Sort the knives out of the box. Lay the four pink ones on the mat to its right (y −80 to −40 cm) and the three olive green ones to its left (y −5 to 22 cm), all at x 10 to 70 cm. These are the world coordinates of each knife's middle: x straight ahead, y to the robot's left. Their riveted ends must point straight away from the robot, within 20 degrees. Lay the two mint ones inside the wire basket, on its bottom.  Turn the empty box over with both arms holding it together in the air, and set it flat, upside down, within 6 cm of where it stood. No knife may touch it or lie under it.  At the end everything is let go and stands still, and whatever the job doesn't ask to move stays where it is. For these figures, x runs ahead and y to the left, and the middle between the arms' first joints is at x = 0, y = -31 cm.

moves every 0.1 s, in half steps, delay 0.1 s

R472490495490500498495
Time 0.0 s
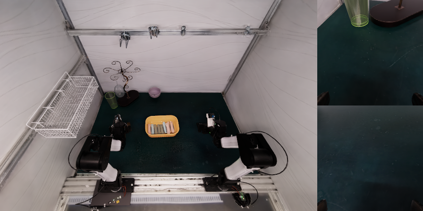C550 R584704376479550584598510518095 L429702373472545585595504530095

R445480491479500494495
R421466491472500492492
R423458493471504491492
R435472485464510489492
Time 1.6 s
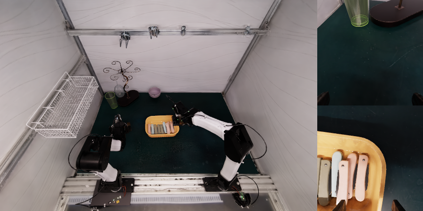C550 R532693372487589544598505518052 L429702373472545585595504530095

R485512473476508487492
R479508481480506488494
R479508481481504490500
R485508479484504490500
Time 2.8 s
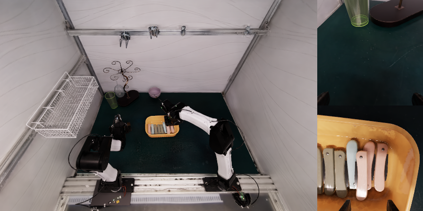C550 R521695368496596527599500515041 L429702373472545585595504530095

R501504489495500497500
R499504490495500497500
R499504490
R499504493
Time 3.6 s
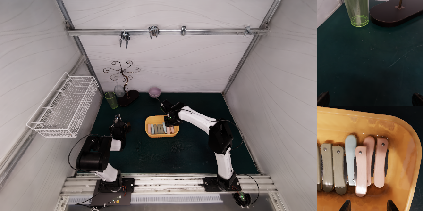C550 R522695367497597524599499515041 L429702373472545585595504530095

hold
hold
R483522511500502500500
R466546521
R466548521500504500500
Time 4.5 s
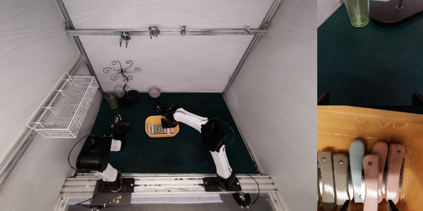C550 R517705369498597523599499513041 L429702373472545585595504530095

R499542508
R501544507
R503548503
R504540502
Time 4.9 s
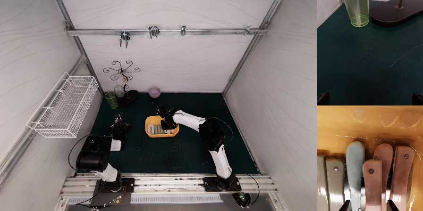C550 R517712369498597523599499513041 L429702373472545585595504530095

R503526503
R503514503503500500495
R506514500502500499495
R507514499502500499492
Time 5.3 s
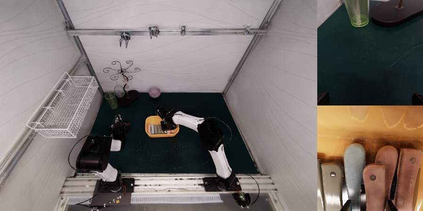C550 R516714370497597524599500513038 L429702373472545585595504530095

R509514498500502497492
R507514496500500497492
R509514495497500497492
R508510494497500497492
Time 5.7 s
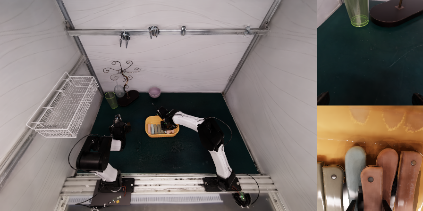C550 R516714370496597526599500513027 L429702373472545585595504530095

R509504492497500497492
R509482492497500497495
R509462492497500497495
R508424494497500497506
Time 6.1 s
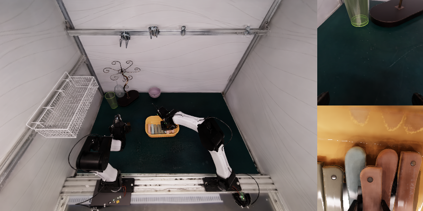C550 R516714370496597526599500513026 L429702373472545585595504530095

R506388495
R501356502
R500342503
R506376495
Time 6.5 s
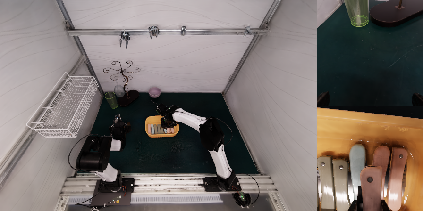C550 R516704370498597524599498513026 L429702373472545585595504530095

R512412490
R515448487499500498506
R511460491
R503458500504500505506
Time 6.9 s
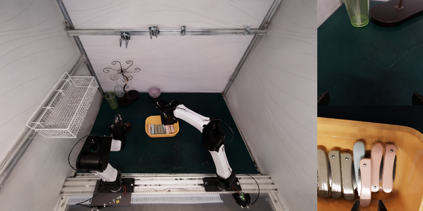C550 R517696370500597522599497513020 L429702373472545585595504530095

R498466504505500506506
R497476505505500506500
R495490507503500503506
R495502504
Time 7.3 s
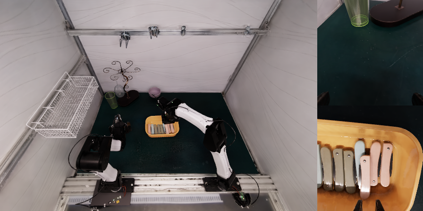C550 R517690369498597524599499513015 L429702373472545585595504530095

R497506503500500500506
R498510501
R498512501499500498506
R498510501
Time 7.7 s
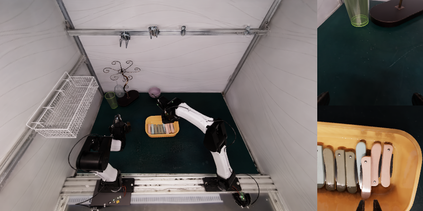C550 R517689369498597525599499513010 L429702373472545585595504530095

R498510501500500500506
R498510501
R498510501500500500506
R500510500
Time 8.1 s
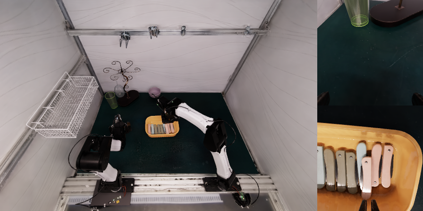C550 R517689370497597525599500513006 L429702373472545585595504530095

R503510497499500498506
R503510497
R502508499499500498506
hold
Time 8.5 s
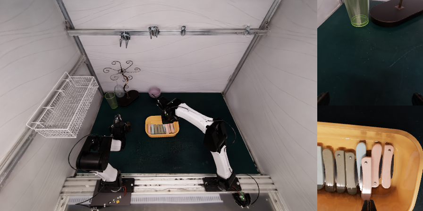C550 R517691369497597525599499513001 L429702373472545585595504530095

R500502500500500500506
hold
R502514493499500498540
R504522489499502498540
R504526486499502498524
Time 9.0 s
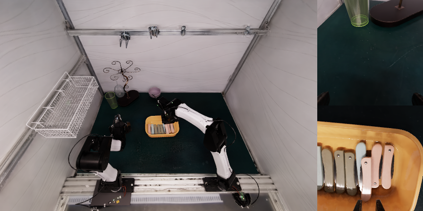C550 R517692369498597524599499513028 L429702373472545585595504530095

R501516489
R496504493504502505500
R494496492507502505500
R494490492508502506500
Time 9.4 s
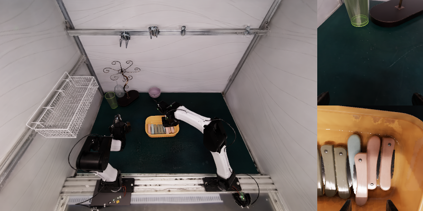C550 R519699367501598521599497512040 L429702373472545585595504530095

R494486492508502506500
R493480495509502508500
R493472501509502508500
R493470501508502506500
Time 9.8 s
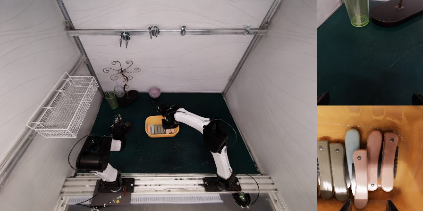C550 R519702365501598521599497512040 L429702373472545585595504530095

R493468504508502506500
R494468502507502505500
R496468501507502505500
R496468501507500505500
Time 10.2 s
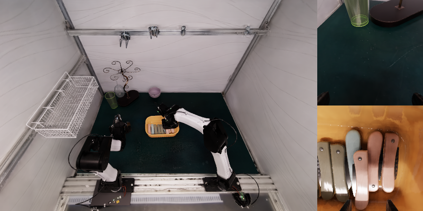C550 R519702366500598522599497512040 L429702373472545585595504530095

R496470501507500505500
R497478500
R500492500
hold
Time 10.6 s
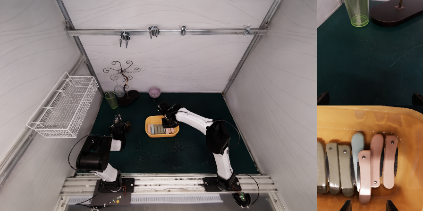C550 R518698365497597524599500512040 L429702373472545585595504530095

R501506502
R501506502
R501506502
R501506502
R500506500
R500506500
R500506500
R500506500
R500506500
R490524506499500498505
R479544510499500498505
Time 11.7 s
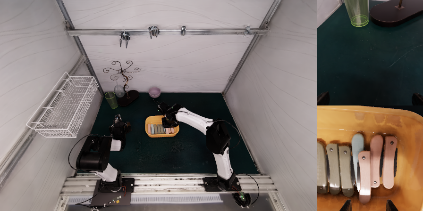C550 R518698366497597525599500511041 L429702373472545585595504530095

R479568510
R485580507
R492568506
R497558505
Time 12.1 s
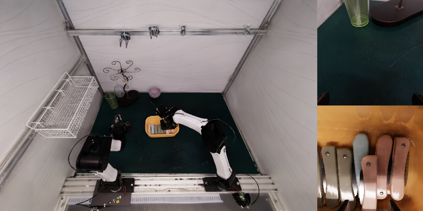C550 R516706366498597524599499512044 L429702373472545585595504530095

R494552508
R495554507
R498542504
R500530503
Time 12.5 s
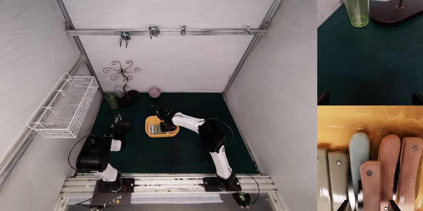C550 R515713367498597525599499512044 L429702373472545585595504530095

R500518503
R503518500
R505518496
R505518496
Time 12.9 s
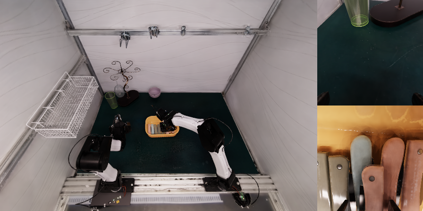C550 R515714367497597526599500512044 L429702373472545585595504530095

R505518496
R505518496496500498495
R505518496496500498495
R506518495496500495492
R508518494495500497492
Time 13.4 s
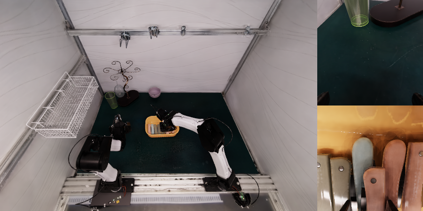C550 R514714368496596527599501512039 L429702373472545585595504530095

R509516492495500497492
R508516491495500497493
R507516489493500498492
R504516489493500498492
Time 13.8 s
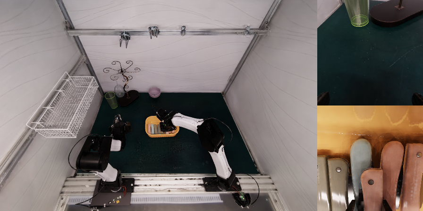C550 R515714368497596528599500511028 L429702373472545585595504530095

R504510489493500498492
R502506487493498498492
R504482489493500498495
R505456490493500498506
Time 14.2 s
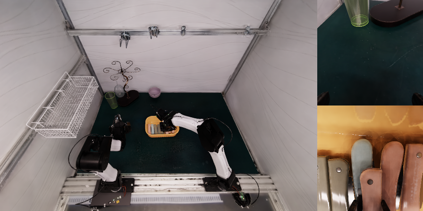C550 R515714368497596528599500511025 L429702373472545585595504530095

R503420492494500500500
R503384492
R499352493
R496334495
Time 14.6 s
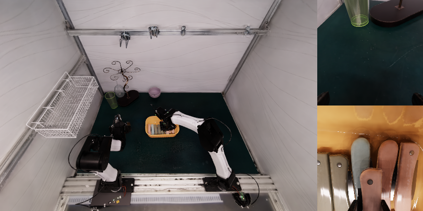C550 R515709367501597524599496511026 L429702373472545585595504530095

R499366496502498506500
R503402492502498506500
R508438488
R505444490502498506500
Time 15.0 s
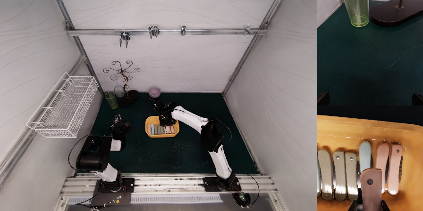C550 R515698368501597523599496511025 L429702373472545585595504530095

R497442497505498509500
R494442500506498510500
R493442504508498512500
R491446505509500511500
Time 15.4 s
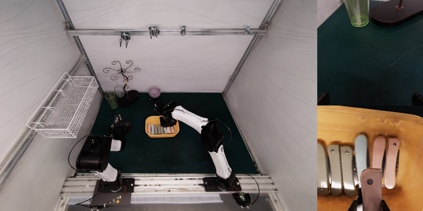C550 R516697366502598521599495511025 L429702373472545585595504530095

R492460506508500509500
R495482504504500505500
hold
R500512500
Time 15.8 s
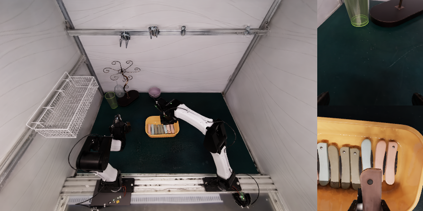C550 R515689367497597525599500511025 L429702373472545585595504530095

R500512500
R500512500
R500512500
R500512500
R500510500
R500510500
R500510500
R500510500
R525498489
R550486478499504498500
R569470470
R577444473507508505500
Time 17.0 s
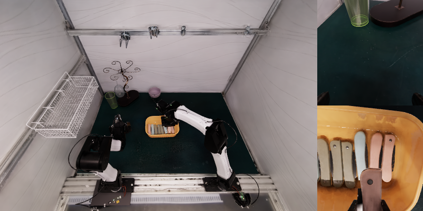C550 R519694364501598521599496511025 L429702373472545585595504530095

R579436475511508509500
R577450473509506508500
R576480472507506505500
R574500473507504505500
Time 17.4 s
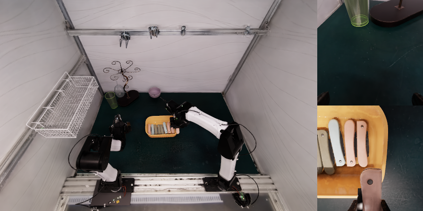C550 R532688358501598522600497506025 L429702373472545585595504530095

R570510474507504505500
R558522482508504506500
R543532492509502508500
R535542494509502508500
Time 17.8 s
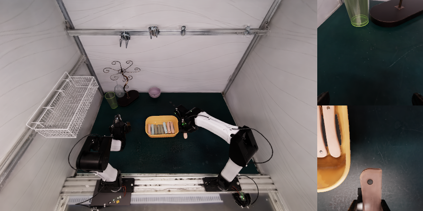C550 R545694352503598520600496502025 L429702373472545585595504530095

R526552499509500508500
R520556504512500508500
R515554508512500508500
R505554515512500508500
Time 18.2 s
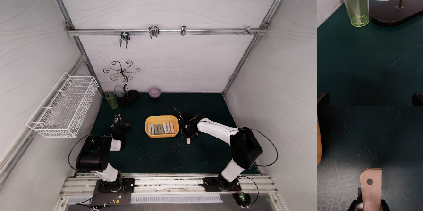C550 R551706348504598519600496501025 L429702373472545585595504530095

R496554520513500510500
R490544522512498508500
R492536518510498505500
R492514518507498505514
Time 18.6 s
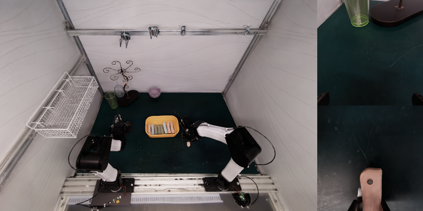C550 R552716348502598522600497500025 L429702373472545585595504530095

R493500516507498505512
R496498511505498503508
R500498506
R501498504
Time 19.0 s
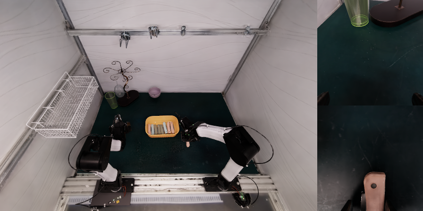C550 R551717350501597524600499501037 L429702373472545585595504530095

hold
R503462500
R503426500
R483392514499500498495
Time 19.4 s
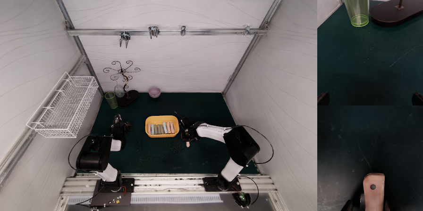C550 R551717350501597524600499501037 L429702373472545585595504530095

R460364534500498500495
R444388540497498497493
R447432530491498492500
R451476513483498486500
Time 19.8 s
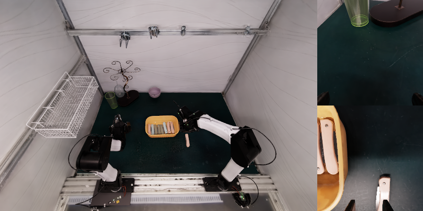C550 R544696359497596529600502502030 L429702373472545585595504530095

R452500515481498484500
R447500524485500486500
R444498530488500489500
R462498517492502491500
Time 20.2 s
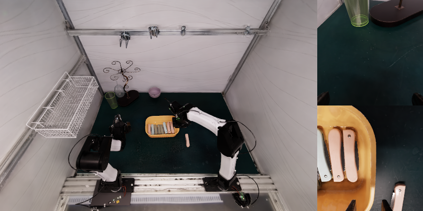C550 R534696365501598522600498505029 L429702373472545585595504530095

R471500509492502491500
R478500505494502492500
R474498512496500493500
R474500509496500493500
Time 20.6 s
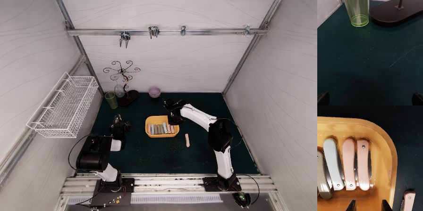C550 R528697370503598519600496506029 L429702373472545585595504530095

R478500505496500493500
R483500501496502493500
R487500500496502493500
R488498502498502494500
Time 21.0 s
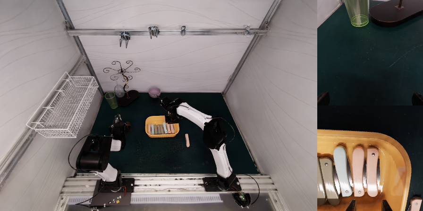C550 R524698372503598518600495507029 L429702373472545585595504530095

R486498502498502494500
R487498500498502494500
R490498498498502494500
R496500493498502494500
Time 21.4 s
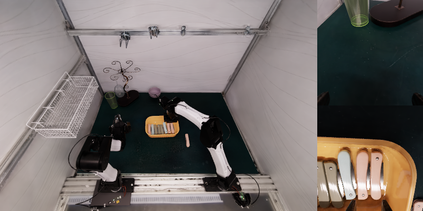C550 R522698374504598517600495507029 L429702373472545585595504530095

R499498490
R499498493
R498498494
R498498494
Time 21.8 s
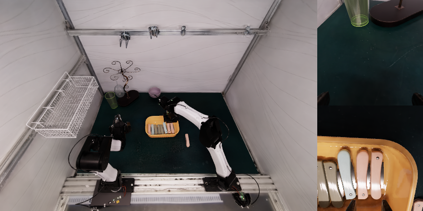C550 R522698374505599516600494508029 L429702373472545585595504530095

R498498494
hold
hold
R503500503
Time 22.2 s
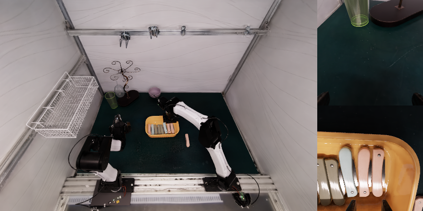C550 R521698373506599516600493507029 L429702373472545585595504530095

hold
hold
hold
hold
